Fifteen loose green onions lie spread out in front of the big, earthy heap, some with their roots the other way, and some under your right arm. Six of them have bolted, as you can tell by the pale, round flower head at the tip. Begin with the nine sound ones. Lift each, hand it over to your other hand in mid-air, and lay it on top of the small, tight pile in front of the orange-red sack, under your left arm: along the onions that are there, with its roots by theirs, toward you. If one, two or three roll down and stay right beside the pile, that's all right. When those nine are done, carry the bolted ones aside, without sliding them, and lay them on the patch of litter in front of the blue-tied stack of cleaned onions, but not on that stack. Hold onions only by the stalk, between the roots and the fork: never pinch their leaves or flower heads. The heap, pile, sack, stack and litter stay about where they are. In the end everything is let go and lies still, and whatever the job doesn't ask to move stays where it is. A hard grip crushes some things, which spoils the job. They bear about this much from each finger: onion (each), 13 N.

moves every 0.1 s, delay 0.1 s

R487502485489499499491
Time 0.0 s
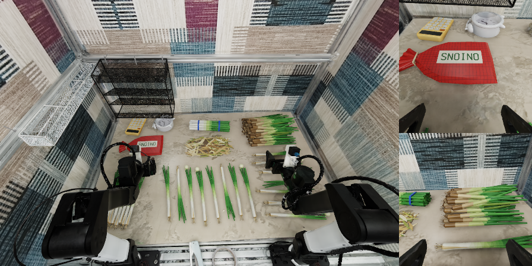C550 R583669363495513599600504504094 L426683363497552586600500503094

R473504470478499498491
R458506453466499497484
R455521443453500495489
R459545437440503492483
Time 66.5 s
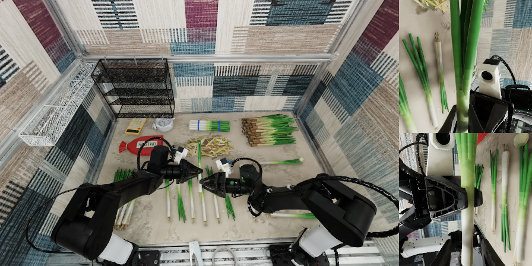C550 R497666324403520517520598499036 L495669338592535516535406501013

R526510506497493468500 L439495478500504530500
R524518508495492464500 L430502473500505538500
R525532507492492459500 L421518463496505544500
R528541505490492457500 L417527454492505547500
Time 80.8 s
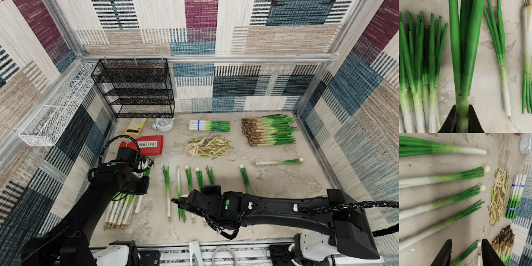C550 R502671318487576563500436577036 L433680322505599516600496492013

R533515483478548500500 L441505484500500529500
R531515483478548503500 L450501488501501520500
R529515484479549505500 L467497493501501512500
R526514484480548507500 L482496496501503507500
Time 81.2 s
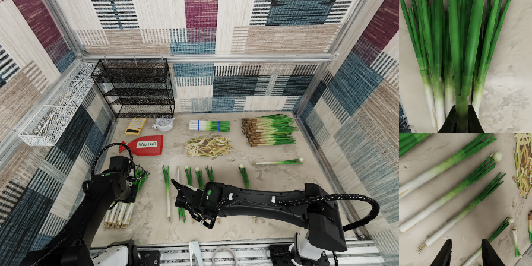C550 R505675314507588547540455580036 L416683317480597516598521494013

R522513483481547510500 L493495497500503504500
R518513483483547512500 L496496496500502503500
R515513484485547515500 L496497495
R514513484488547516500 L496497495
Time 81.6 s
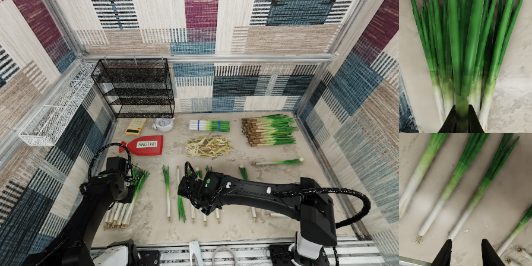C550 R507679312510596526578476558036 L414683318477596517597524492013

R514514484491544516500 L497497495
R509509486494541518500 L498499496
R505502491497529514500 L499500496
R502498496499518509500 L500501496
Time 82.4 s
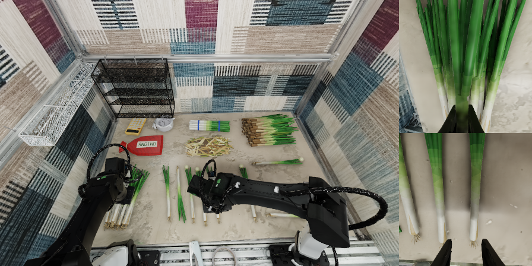C550 R508684307499599513599500511036 L413682317475595517596526492013

R510498498
R508498499
R506499499
R504500500
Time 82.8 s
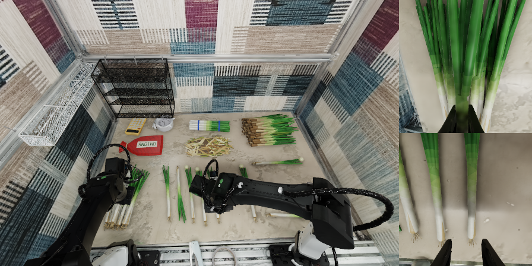C550 R510683307498599514600500510036 L413682316475595517596526492013

R504501499
R503501500
R502501500
hold
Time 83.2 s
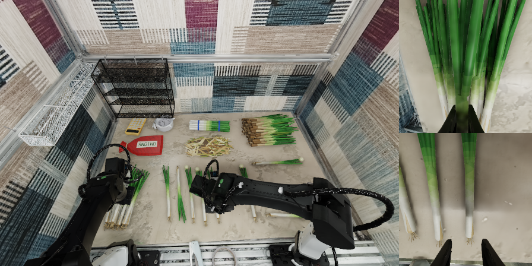C550 R510684307499599513600499510036 L413682316475595517596526492013

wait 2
R500506503 L500503501
R500512506 L499506501
R500523508501499500500 L498511501
R497531510 L497514502
R494534509 L496514504
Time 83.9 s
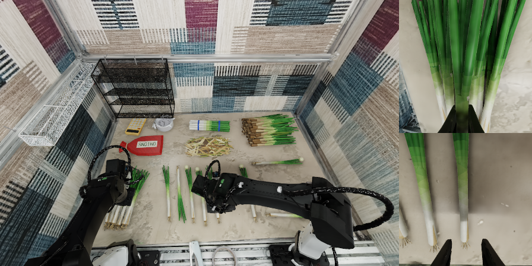C550 R513687308501599513600498509036 L413684315475596516596526491013

R492534508 L496514505
R491527506 L497511506
R492521505 L497509506
R492515504 L498505505
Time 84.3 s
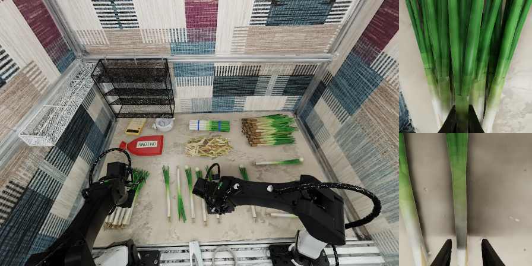C550 R513694309501599513600498509036 L412688315475595516596526492013

R494511503 L498504505
R496510503 L498503503
R497510502 L499504502
R498510502 L499504502
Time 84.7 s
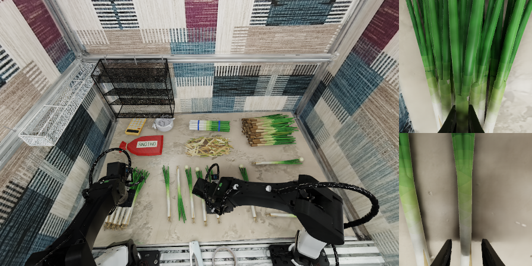C550 R512695309499599514600499510036 L412688316475595517596527492013

R498510501 L499504502
R498508501 L499503502
R499504501
R499501501
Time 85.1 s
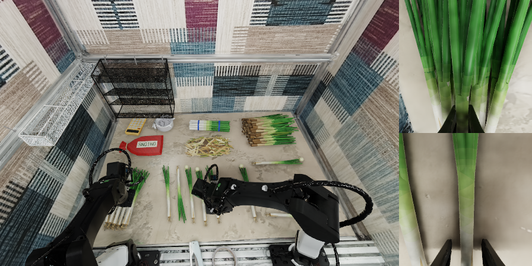C550 R511697310500599514599498510036 L411689316475595517596527492013

hold
hold
hold
hold
R501500500500500500486 L500500499499500500508
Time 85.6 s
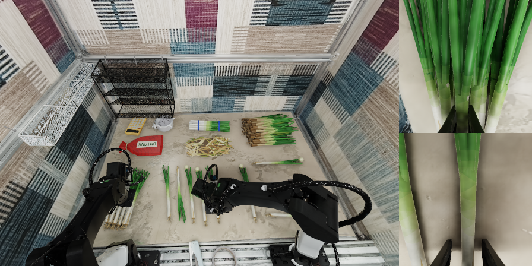C550 R511698310500599514599498511036 L411689317475595517596526492013

R501500500500500500486 L500499499499500500508
R501500500500500500481 L500499500500500500506
R501500499500500500488
R500489499500500500494 L505484500
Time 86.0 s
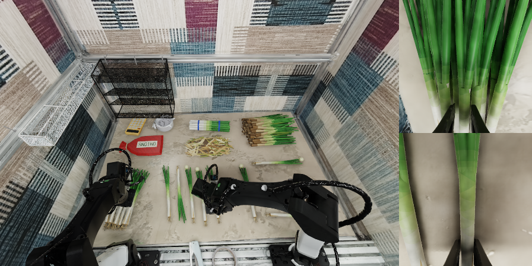C550 R511698310500599514599498511015 L411689317476595517596526492021

R499477499 L510468501
R496463500499500509500 L529461507500500491500
R493449501498501518500 L545460512501499481500
R489442502497502532500 L560472510498497468506
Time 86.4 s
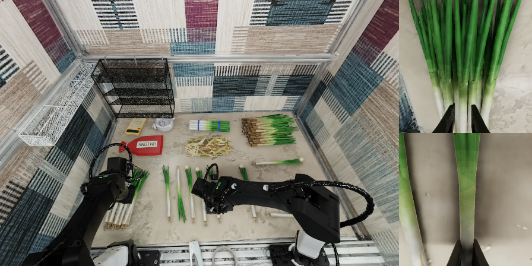C550 R512694310499599513599500510013 L415682319479596518597523490021

R488445500496503541500 L569484506494496457506
R483455500495502546500 L575490505493496451506
R473457502496501550500 L579488508494497447500
R460457510497500554500 L581483511496497446505
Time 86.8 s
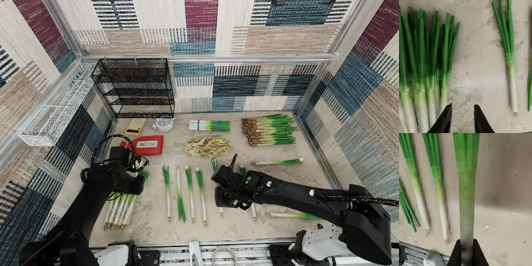C550 R514681311467594512594533503013 L433677323515598515599486493029

R453454516499500557500 L582478515498498445500
R448455521501500559500 L582475518499498444500
R447454524503500561500 L582473520501498443500
R446453526505500562500 L580475518500498443500
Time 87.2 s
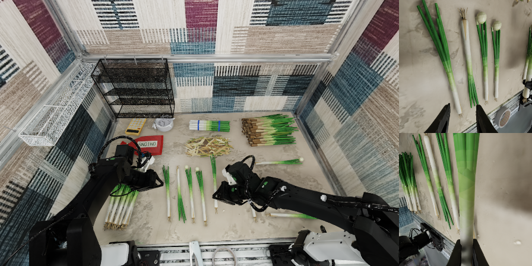C550 R508679316431572512571570494013 L455674327559579513580441497032

R447453529507500562500 L579474518499498443500
R457452523508498551500 L573470521501499456500
R468449516510498541500 L568467523503500469500
R478449509510497532500 L546466522505500481500
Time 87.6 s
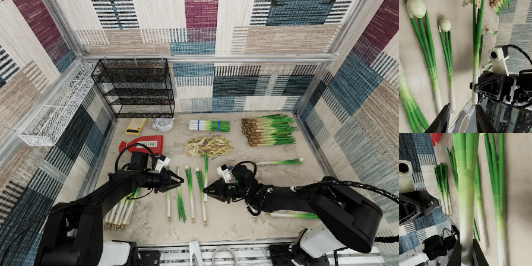C550 R498680322411543516542590489013 L478673329588547513546412504032

R485449504510496523500 L525474516505499488500
R489456502509496517500 L509484509502499492500
R492468500507496512500 L504491504500500495500
R493473499506496510500 L504495500500501496500
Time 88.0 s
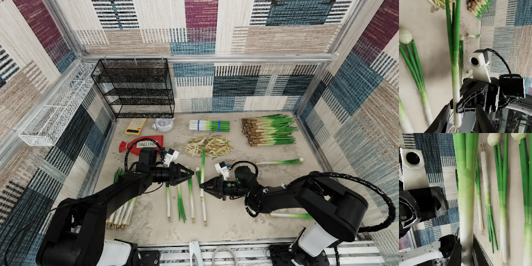C550 R495674324406528518527596493013 L486667334592536516537407500032

R495477499506497508500 L504497499500502497500
R496482500505498506500 L503498498
R497487501504499504500 L502499498
R498491501502500502500 L502499498
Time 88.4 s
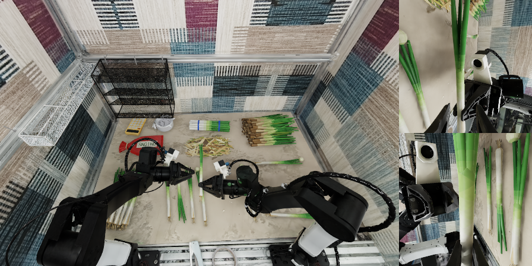C550 R494670323404521516521598497013 L487666334593534515534406500032

R499494502
R499495502
R499497502
hold
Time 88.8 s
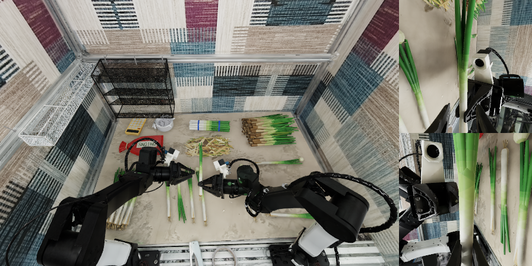C550 R493668324403519516519598498013 L487665334593533515534406500032

hold
R500502500
R501502500
R501502501
R501503501
R500503500
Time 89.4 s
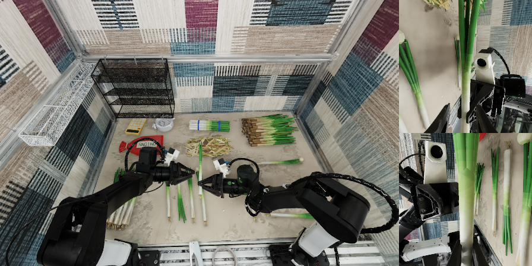C550 R493667324403519516519598499013 L487665334593533515534406500032

R500502500
hold
hold
hold
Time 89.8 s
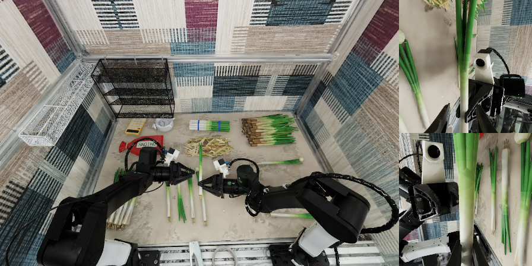C550 R493668324403520516520598498013 L487665334593533515534406500032

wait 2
L506502503
L512503505
L521506508
L526506511
L523503513502497500500
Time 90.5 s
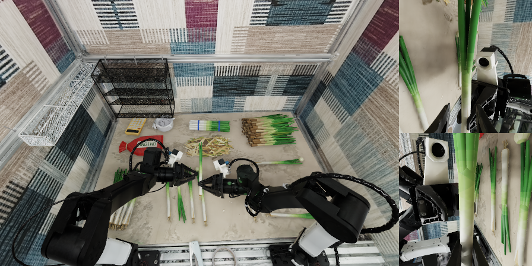C550 R493668324403520516520598498013 L491668334593534511534406501032

L518500514502496499500
L509496514503495499500
L505495512503496499500
L502494510503496499500
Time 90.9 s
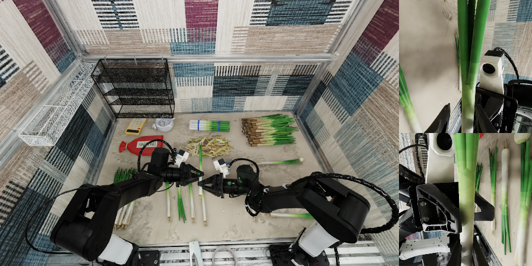C550 R493668324403520516520598498013 L496670335593534512535406501032

L502495508502497499500
L502496506502498500489
L502497505501498500489
L501497505501499500483
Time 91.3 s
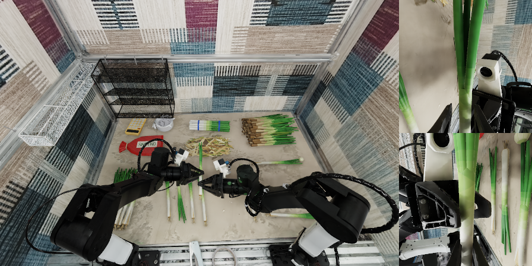C550 R493668324403520516520598498013 L497669336593534513534406501025

L501497504501499500489
L501497503501499500494
L500498503
R500499500501499501524 L500498503
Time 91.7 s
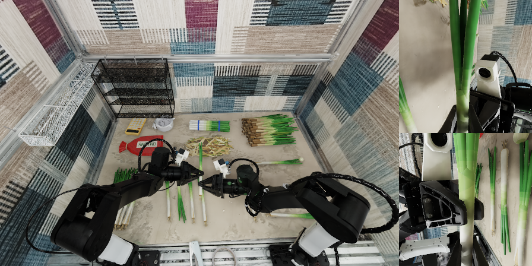C550 R493668324403520516520598497013 L497669336593534514534406501013

R500499500501499501524 L500498503
R511498498501499500513 L490494500501500501500
R521498497500499498500 L480491497501501503500
R514502503500497488500 L462491491501502514500
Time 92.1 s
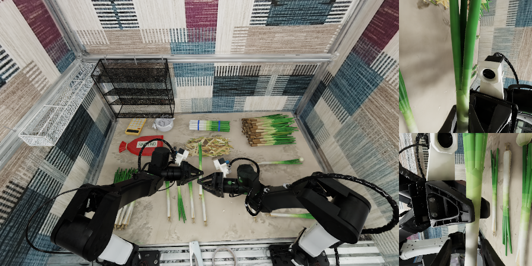C550 R494666325403518517518598499036 L496670337592536515536407502013

R502513505497494477500 L447489484502504525500
R484524509495492468500 L436495475502506536500
R476532509493491463500 L428510464499507544500
R476544505492492458500 L422527454494507549500
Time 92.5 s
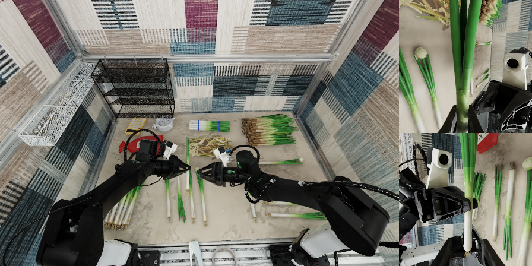C550 R492657332405528517529595507036 L481664340581554521556417496013

R478558503489493454500 L419535449492507552500
R484565502489494452500 L418532451493508553500
R487563502490495453500 L416526455495508553500
R491563500492495453500 L415521461498507552500
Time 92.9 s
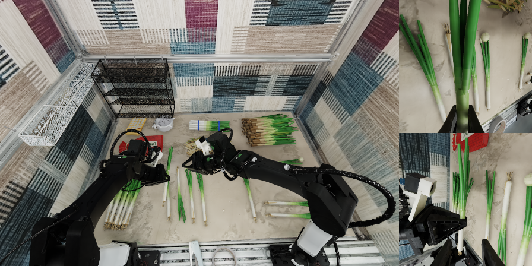C550 R478660340418556512557582509036 L458673331547587517588453496013

R494563499493494454500 L413520463499506552500
R499564497493495456500 L418521463498505550500
R505563495493495457500 L423520464496504547500
R510559492493496462500 L434516470497503535500
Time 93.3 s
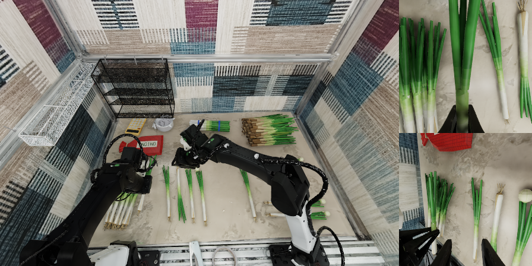C550 R467668346439579509579559513036 L435679323502598519600500491013

R512554490493497468500 L443511477498502525500
R518545486493498475500 L462505485499502515500
R521538485493499480500 L480502491499503509500
R520531484493499485500 L492501493499503505500
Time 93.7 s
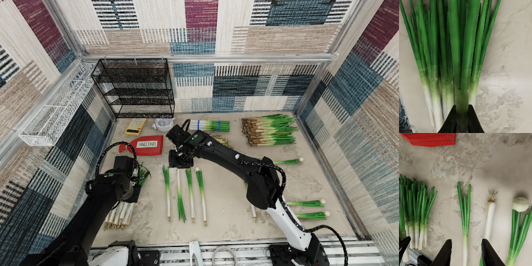C550 R465676347456590508589543514036 L420682318479596518597523491013

R515527487494499488500 L496502491498502503500
R512526488494499490500 L497503490497501502500
R510525488494499491500 L497503489497501502500
R509523489495499492500 L498503490
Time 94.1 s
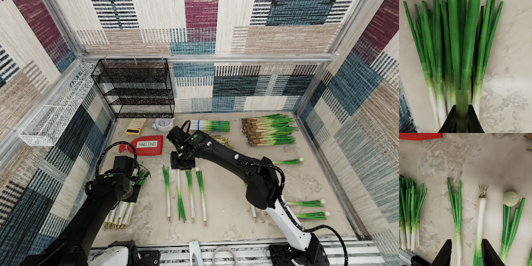C550 R468678346461592506592538513036 L419682319477595519596525489013

R506517491496499494500 L498502492
R504508495498499497500 L499501495
R502503498 L499501496
L500501498
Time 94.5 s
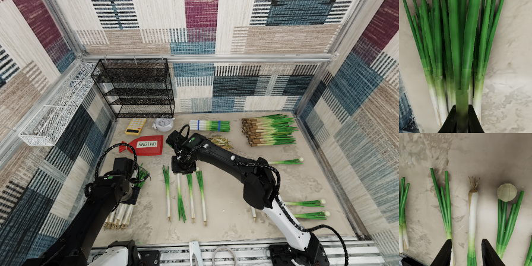C550 R469683343467594502594533513036 L418682317476595518596527488013

hold
hold
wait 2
R499506499 L500504500
R498512498 L499507500
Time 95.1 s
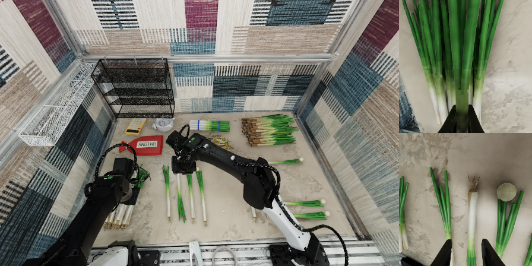C550 R470683343467594502594532513036 L418682317476595518596526488013

R495521497500499501500 L498512500
R491524498 L498515502
R488523499502499503500 L498515505
R487523500502499503500 L498513506
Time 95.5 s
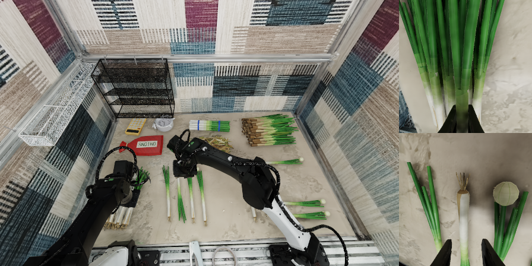C550 R471691342469595500594530513036 L417686315476596516596526488013

R488520501502499503500 L498509508
R490517502 L499507508
R493511502 L500504507
R494506502 L500503506
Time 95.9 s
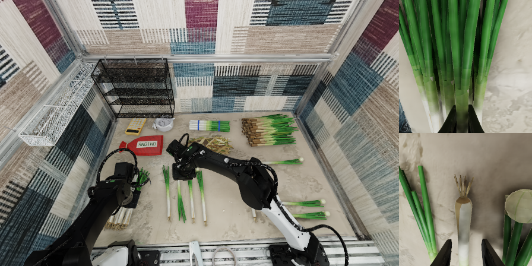C550 R469696342468595501594531514036 L417689315476596516596527488013

R494505501 L500502504
R494504501 L500502504
R494505501 L500503503
R494505501 L501503503
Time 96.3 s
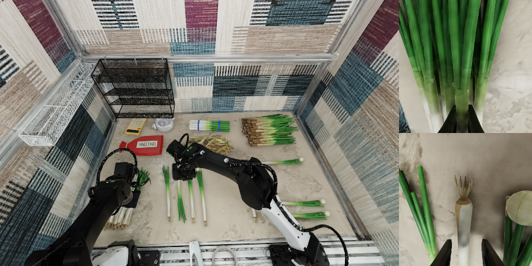C550 R469696342468595501594531514036 L417689316475595517596527488013

R494504501 L501502503
R496505500 L501501502
R499505499
R501505498
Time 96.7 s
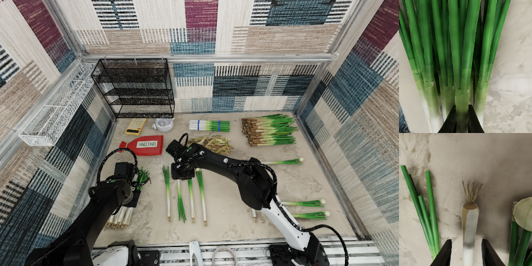C550 R467696343466594502593533515036 L416689316475595518596527488013

R501505498
R501505498
R501505498
R501505498
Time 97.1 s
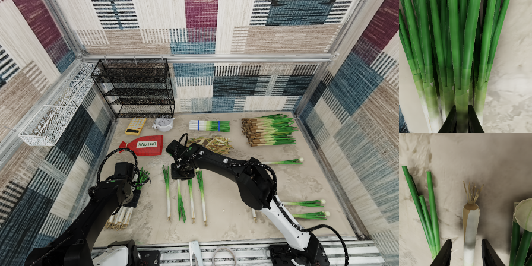C550 R467696343466594502593534515036 L417689316476595518596527488013

R501504498
R501504498
R501504498
R501504498
R501504499499500499486 L500500500500500500509
R501504499499500499486 L500500500500500500509
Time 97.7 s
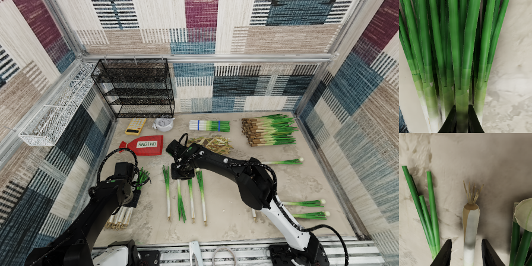C550 R467696343466594502593534515033 L417689317476595518596526488014

R501504499499500499481 L500500500500500500505
R501502499499500499488
R504490498499500499494 L501492500
R507478497 L502485500
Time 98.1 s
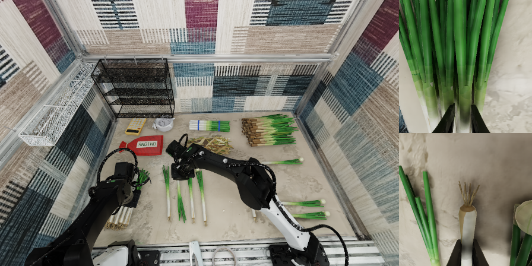C550 R467697343466594502593533515013 L417689316476595518596526488021

R513459495499497499500 L506476501
R519440494500494499500 L511468505
R527425495501480497500 L519468507502499496500
R531412500503467499500 L525472506500499493500
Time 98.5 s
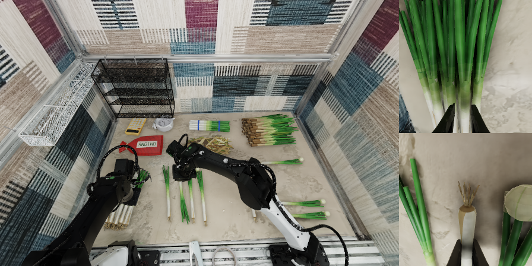C550 R471695340472596498594528518013 L419684317477596517596526486021

R540412504506458499500 L529480504498498485500
R556434502505454494500 L534486504497498479500
R573466496505452487500 L537491504496499475505
R576477495506450485500 L539492505496499473505
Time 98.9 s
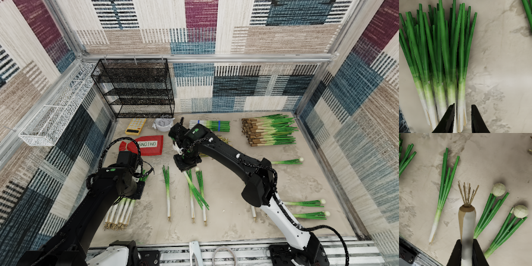C550 R478674342474596495581525553013 L427678320489598517598514485022

R575479497511450487500 L540491506496499472500
R569464504517450493500 L540490508497499471500
R563453510523450499500 L541489508497500470500
R555451518527450504500 L542488509497500470500
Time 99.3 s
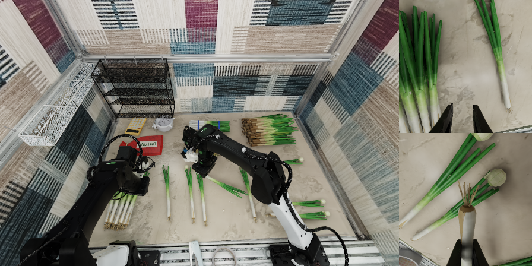C550 R502680339499599487551512585013 L437677322514598513598488485026

R552458521529451506500 L543486510497500470505
R549465522531452506500 L543485510497500470505
R548468524533454508500 L543484510497500469505
R544467525535454511500 L543484511497500469500
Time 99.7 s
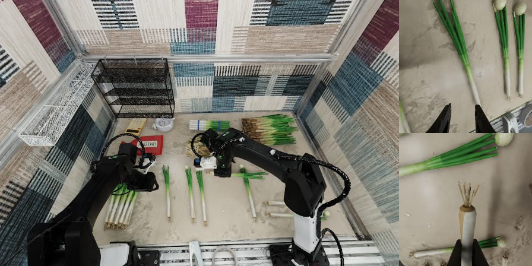C550 R520677339500600504506496600013 L448676324539592508591462486031

R522465516536455514500 L542483513497500469500
R501465507537455517500 L542481515498500469500
R473466500538456520500 L543480516499500469500
R455467496537456523500 L543479515499500468500
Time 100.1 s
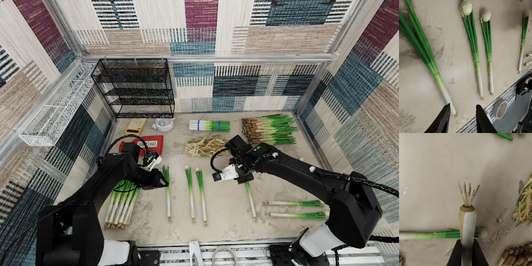C550 R532677338486596525466472590013 L459675327562578504578438490032

R443465496535458528500 L544479515498501468500
R440462497534460531500 L544480513498501468500
R440458496532461536500 L543481512497501468500
R439454494531462539500 L542481510496501468500
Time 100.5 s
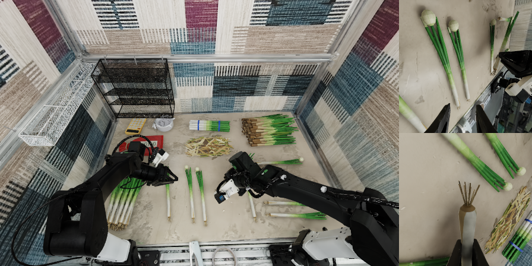C550 R521680332458584534442447561013 L470672331581559502559420491032

R439450492529462543500 L541482510496501473500
R439447491528462545500 L540482510497501478500
R441447490525463547500 L537482510499501484500
R446448488522465547500 L534483511499501489500
